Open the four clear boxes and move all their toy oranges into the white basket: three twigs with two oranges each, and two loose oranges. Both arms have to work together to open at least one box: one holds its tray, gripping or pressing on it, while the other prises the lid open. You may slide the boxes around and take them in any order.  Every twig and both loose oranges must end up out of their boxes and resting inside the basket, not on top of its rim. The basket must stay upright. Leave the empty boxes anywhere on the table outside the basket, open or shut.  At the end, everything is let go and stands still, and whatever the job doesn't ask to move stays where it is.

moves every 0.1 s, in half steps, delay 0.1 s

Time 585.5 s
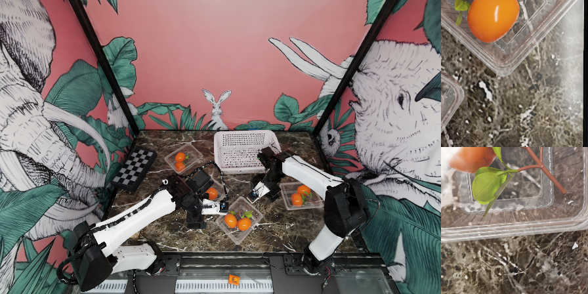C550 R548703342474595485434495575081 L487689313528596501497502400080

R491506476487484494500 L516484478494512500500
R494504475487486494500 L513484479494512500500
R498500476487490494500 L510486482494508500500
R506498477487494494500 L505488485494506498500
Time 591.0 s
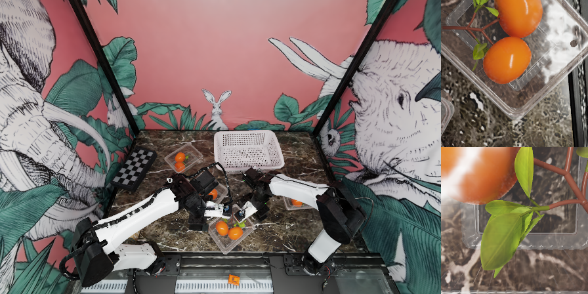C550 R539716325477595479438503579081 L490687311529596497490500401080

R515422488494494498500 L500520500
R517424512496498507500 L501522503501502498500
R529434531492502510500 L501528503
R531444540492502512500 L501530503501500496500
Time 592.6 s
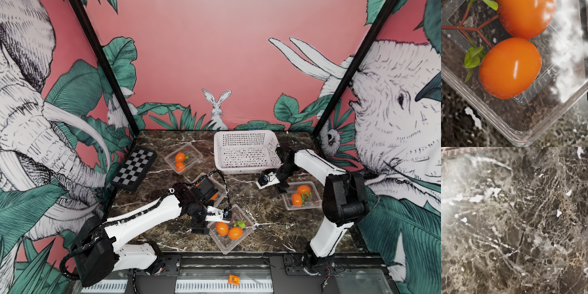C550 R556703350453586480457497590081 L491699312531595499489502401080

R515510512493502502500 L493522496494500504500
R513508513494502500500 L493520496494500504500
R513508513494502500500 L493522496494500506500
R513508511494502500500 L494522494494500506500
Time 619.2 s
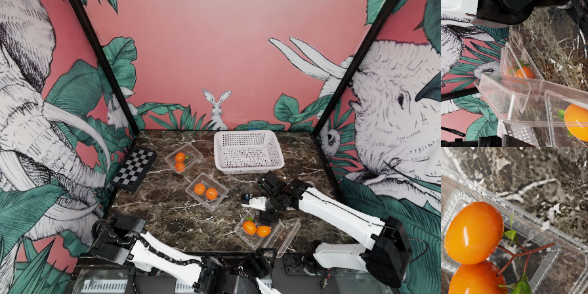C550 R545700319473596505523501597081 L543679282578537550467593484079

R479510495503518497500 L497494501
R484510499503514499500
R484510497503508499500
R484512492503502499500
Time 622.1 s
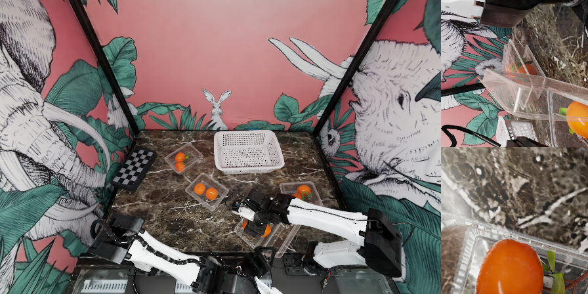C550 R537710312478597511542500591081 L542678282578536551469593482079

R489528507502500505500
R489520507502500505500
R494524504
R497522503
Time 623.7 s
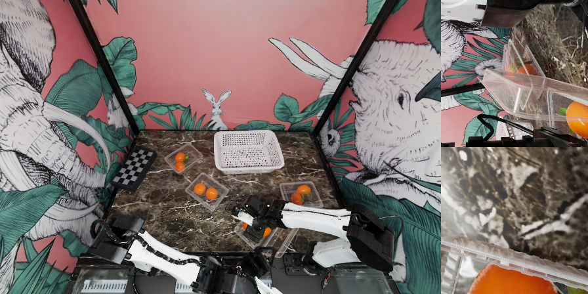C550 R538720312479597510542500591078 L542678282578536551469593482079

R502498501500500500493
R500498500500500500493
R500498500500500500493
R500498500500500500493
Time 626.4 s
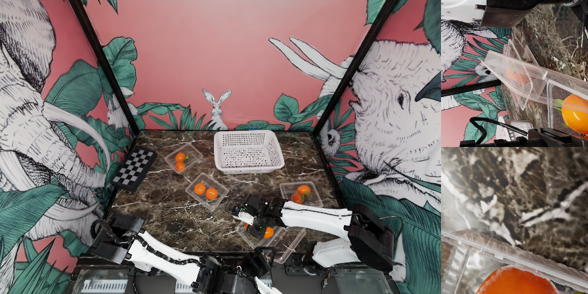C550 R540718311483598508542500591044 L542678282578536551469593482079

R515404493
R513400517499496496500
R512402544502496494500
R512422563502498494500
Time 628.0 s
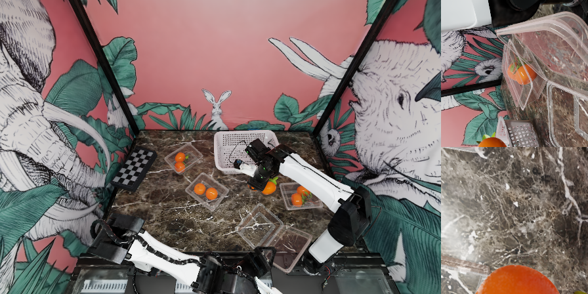C550 R540686348486598514549494587044 L542678282578536551469593482079

R512492557501502496500
R511488578503504497500
R511494559
R512496557
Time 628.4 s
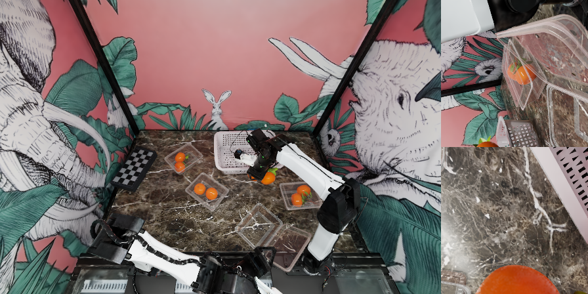C550 R541684359487598516551492586044 L542678282578536551469593482079

R511498559501502498500
R511496580503502499500
R512502557
R511506555501502498500
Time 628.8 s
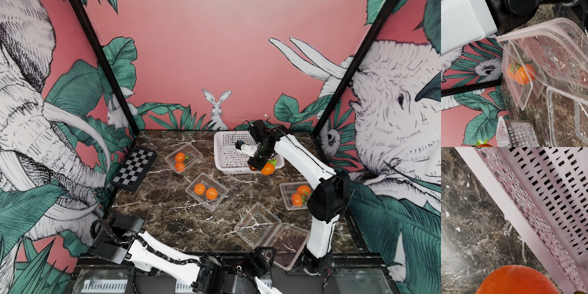C550 R542683370488598519553491584044 L542678282578536551469593482079

R510506558503502499500
R509504579504504499500
R511508561
R513516560503504499500
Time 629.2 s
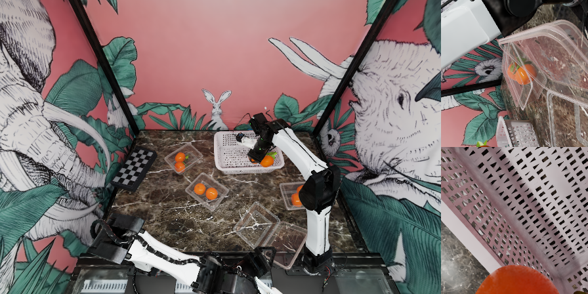C550 R543684381488597521555489583044 L542678282578536551469593482079

R513520560504502499500
R509522579508504503500
R509520567506504502500
R509530567508504503500
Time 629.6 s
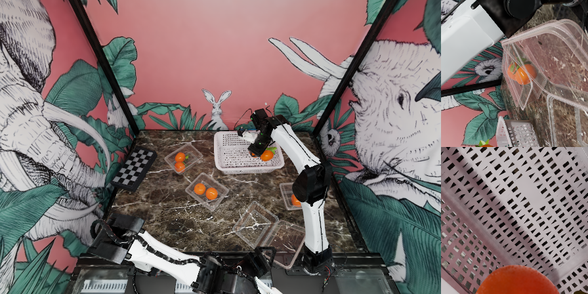C550 R545686392489596524558487581044 L542678282578536551469593482079

R506536563508502503500
R504542575511502504500
R502536568511502504500
R501544566513502505500
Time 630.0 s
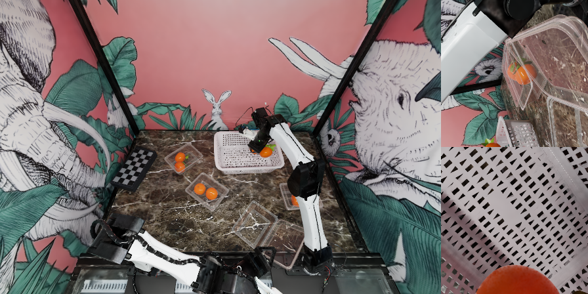C550 R547692401489596527560485579044 L542678282578536551469593482079

R497548564514502507500
R494556574518502508500
R496556560513502506500
R497572539507500504500
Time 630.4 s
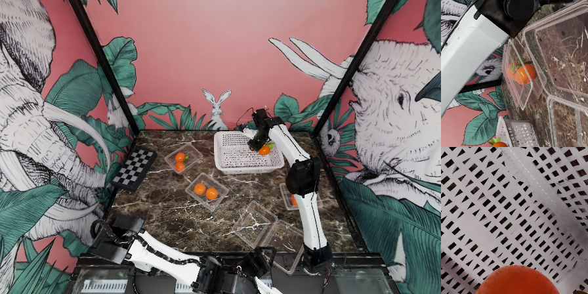C550 R547698410488594533561481577044 L542678282578536551469593482079

R496576518
R495574509501498503500
R494552511505498504500
R491522520511498506500
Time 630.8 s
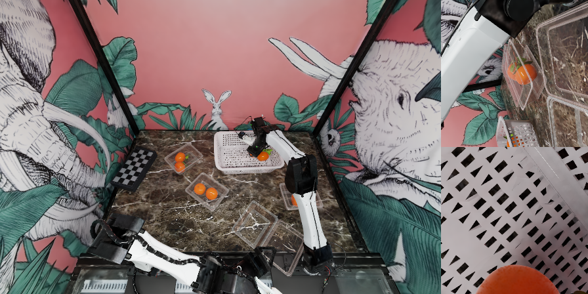C550 R548712410489595530562483577044 L542678282578536551469593482079

R494522511505498504500
R497516501
R499516496499500502500
R501518492497500501500
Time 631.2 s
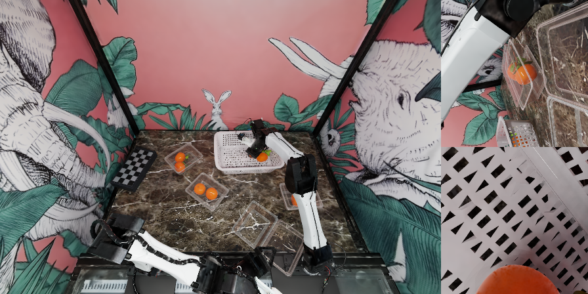C550 R548716411489594531561482577044 L542678282578536551469593482079

R500510494497500501500
R501512492
R502516488496500501500
R501514490
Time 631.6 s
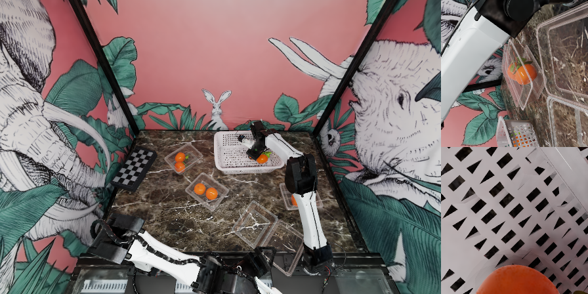C550 R548718409489595529561484577044 L542678282578536551469593482079

R499504496
R499504496
R499504496
R499504496
R499502496
R499500497
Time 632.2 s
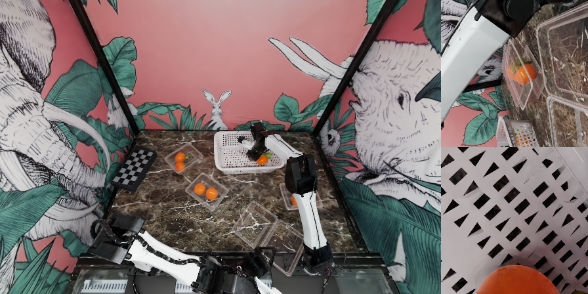C550 R548719409489595528561484577044 L542678282578536551469593482079

R499498496
R499498496
R499498496
R499498497
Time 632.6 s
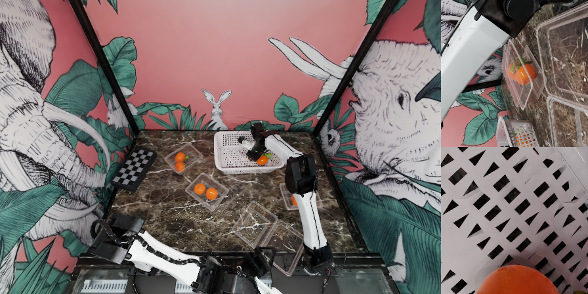C550 R548720409489595529561484577044 L542678282578536551469593482079

R499498497
R499498497
hold
R499498497497498501537
R499498497497498501537
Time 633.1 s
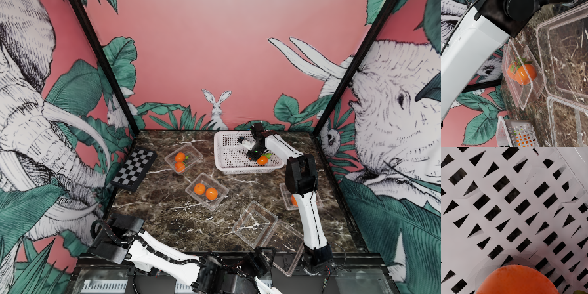C550 R548720409489595528561484577051 L542678282578536551469593482079

R501496496498500499522
R503492499499500497500
R504476493497500497500
R508460490493500496500
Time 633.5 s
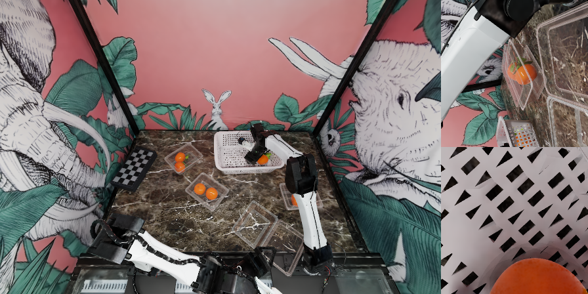C550 R549720407489596525561487578080 L542678282578536551469593482079

R507432492495500496500
R504412493
R507412492499500497500
R508416490501500498500
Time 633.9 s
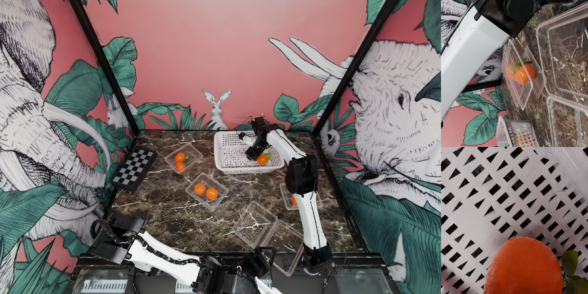C550 R548708407489596525561487578080 L542678282578536551469593482079

R510430484501500498500
R511438481503500499500
R511444481
R510436484508500501500
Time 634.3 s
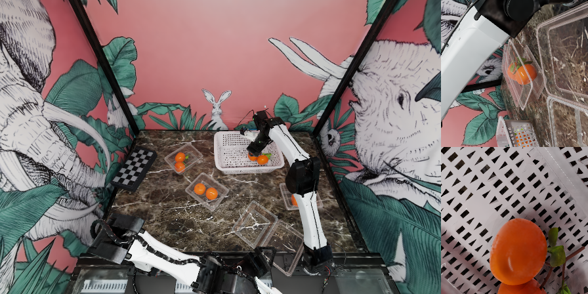C550 R549699404489596524561488578080 L542678282578536551469593482079

R507448492508500501500
R505464498508500501500
R504482501
R503492503
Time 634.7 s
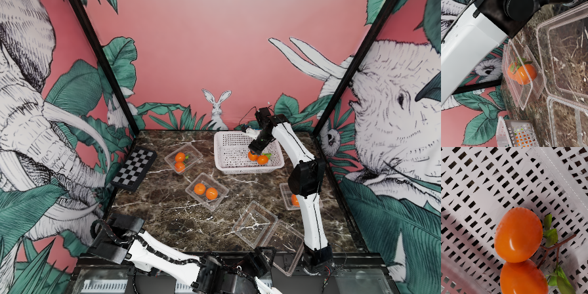C550 R550693403488596526561486578080 L542678282578536551469593482079

R502492505
R502490507
R502490507
R502490507
R502490507
R502490505
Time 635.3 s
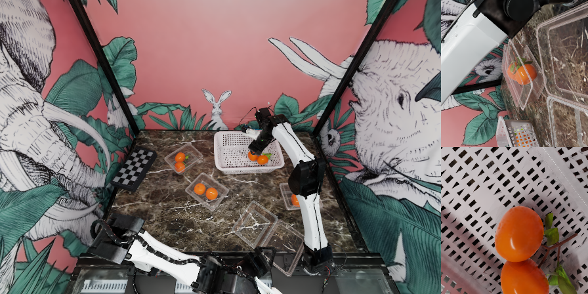C550 R550693403488596526561486578080 L542678282578536551469593482079

R501496503
hold
hold
hold
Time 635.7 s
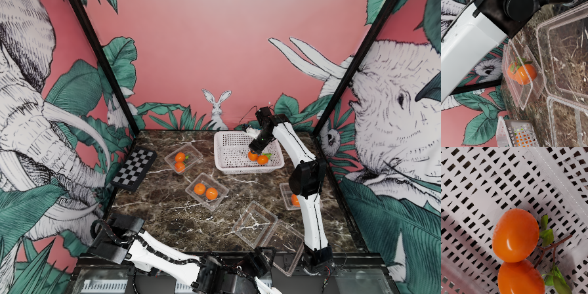C550 R550692403488595528561485578080 L542678282578536551469593482079

hold
R496496480498486495464
R490488461494472492464
R484478442494462492480
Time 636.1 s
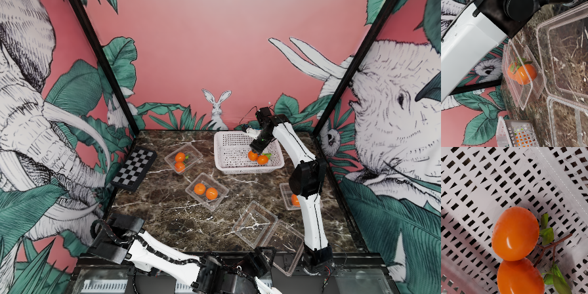C550 R550692402488596527559485579055 L542678282578536551469593482079

R478472429493456491500
R470476416491450490500
R467484412491446490500
R467498406489446490500
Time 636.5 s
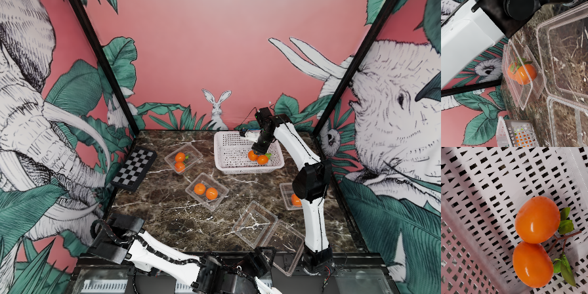C550 R549687394488596524541483590045 L542678282578536551469593482079

R469504407487446489500
R468508409487448489500
R469510411489448490500
R472516408487448489500
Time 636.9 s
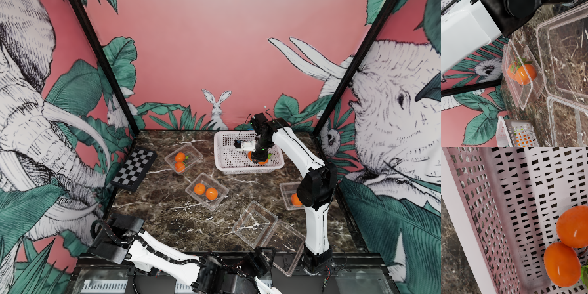C550 R545686381489598517516485598045 L542678282578536551469593482079

R472516408487448489500
R474518411489448490500
R474524409487448487500
R478528410489448488500
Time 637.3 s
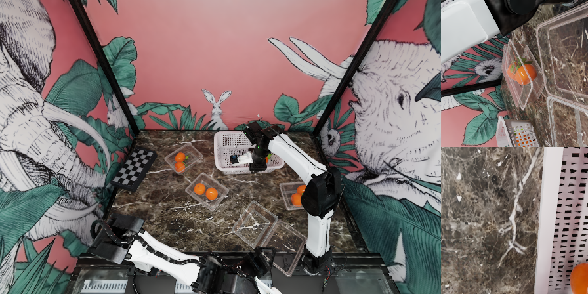C550 R541688367491599509489490599045 L542678282578536551469593482079

R477528414489448488500
R481530415489450488500
R480530417491450489500
R481534415489450488500
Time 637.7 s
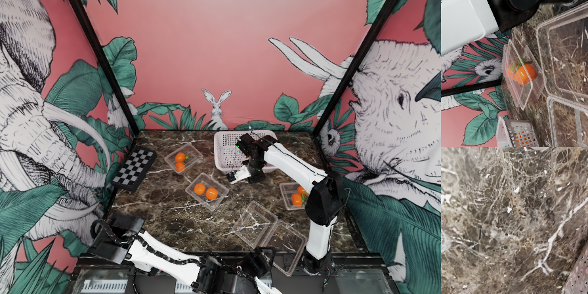C550 R538692354495600503464496593045 L542678282578536551469593482079

R483534416489450488500
R483536416489450488500
R488534420491454489500
R493524440493466491500
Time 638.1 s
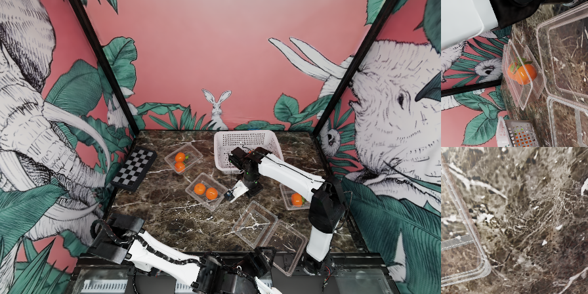C550 R534697341500600498441501581045 L542678282578536551469593482079

R494520451493472491500
R496518456494474492500
R499522455493476491500
R500518458493480491500
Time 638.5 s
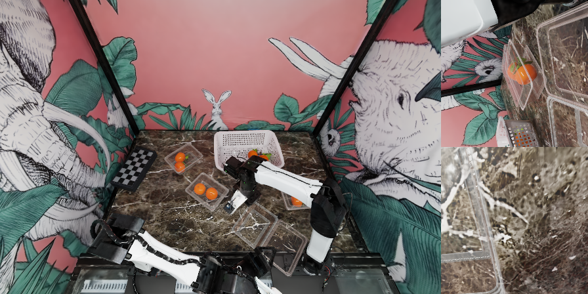C550 R532699334503600497430504571045 L542678282578536551469593482079

R502514465492484493500
R504512470494488492500
R507512468493488491500
R506510470493490491500
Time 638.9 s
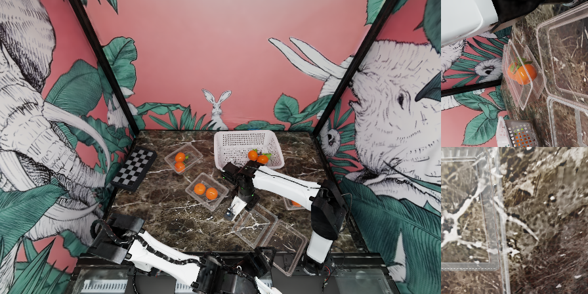C550 R531701330504600496425506566045 L542678282578536551469593482079

R506510470493490491500
R507512468493490491500
R507510473493492491500
R507508479494494494500
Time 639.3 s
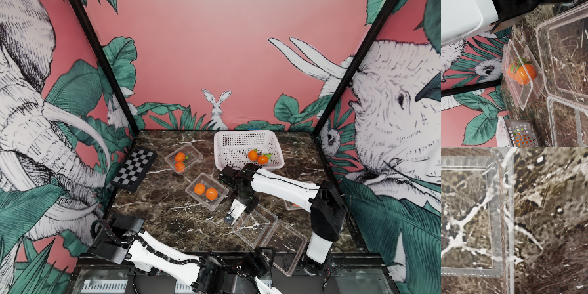C550 R531702328506600495422507562045 L542678282578536551469593482079

R510506484494496494500
R510506484494498494500
R509504486494498494500
R509504486494498494500
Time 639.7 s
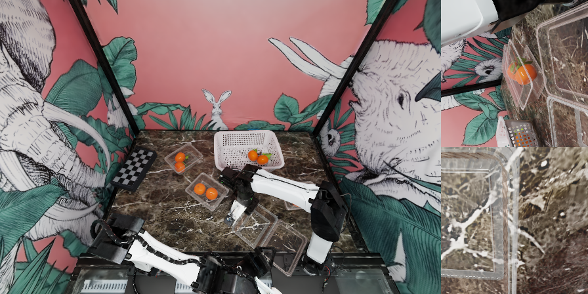C550 R531702327506600495422508561045 L542678282578536551469593482079

R509504486494498494500
R509504486496498494500
R508504490496500494500
R506504494
R503504497
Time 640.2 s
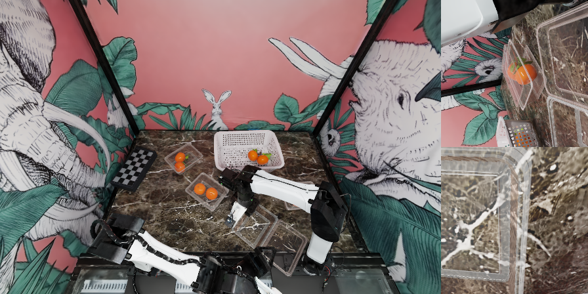C550 R532702326508599494421510561045 L542678282578536551469593482079

hold
hold
hold
hold
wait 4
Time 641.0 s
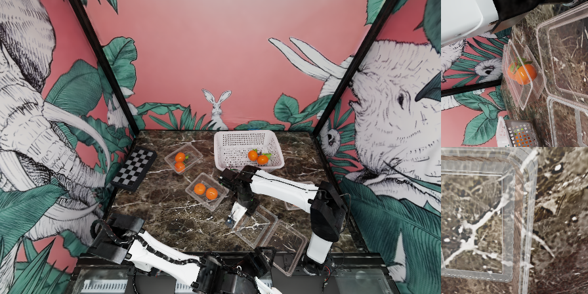C550 R532702325509599493421511561045 L542678282578536551469593482079

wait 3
R492510506502500505500
R484520509504498508500
R483536511504498508500
R486542510504500508500
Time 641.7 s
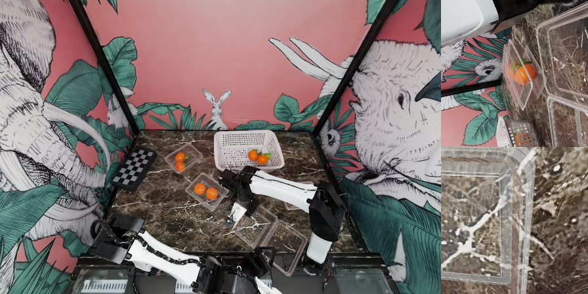C550 R532704326508599494421511561045 L542678282578536551469593482079

R487542508504500506500
R487532508504500506500
R489524507502500505500
R494520504
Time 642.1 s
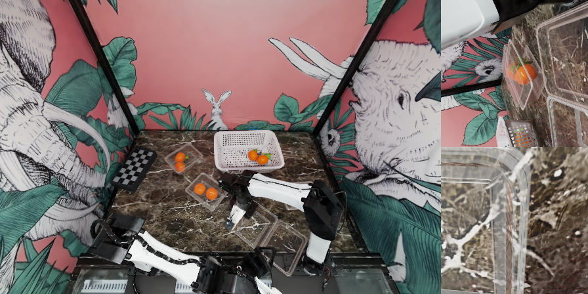C550 R531710326508600494421510561045 L542678282578536551469593482079

R500520500499498502500
R503518499498498499500
R503518499
R503518499498500499500
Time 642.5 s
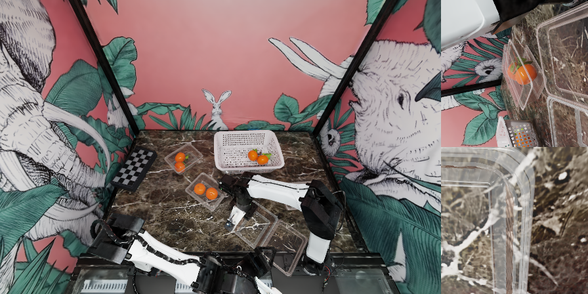C550 R532713326509599493421511561045 L542678282578536551469593482079

R503512499
R497508501
R497504501
R497504501
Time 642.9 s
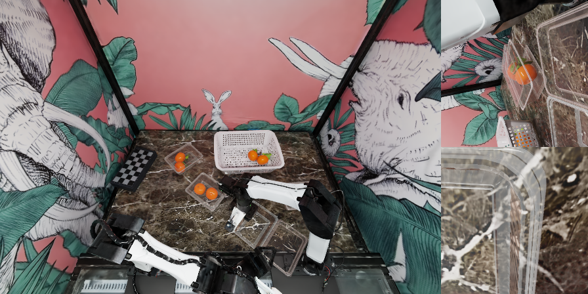C550 R533714325510599493422512561045 L542678282578536551469593482079

R497504501
R497504501
hold
R497502501499500502494
R499500502500500500494
